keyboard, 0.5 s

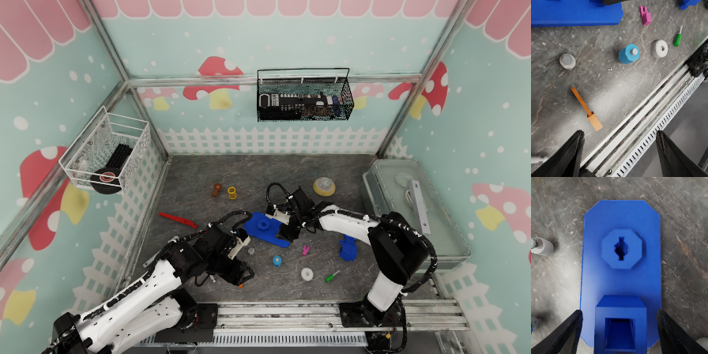R 65 828 409, -48 86 18, 35 0 94, 72. L -74 760 229, 55 83 9, 73 -43 -54, 71. Camera 883, 0 78 63, 100 0 0

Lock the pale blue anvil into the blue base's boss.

R> x4 L> x1
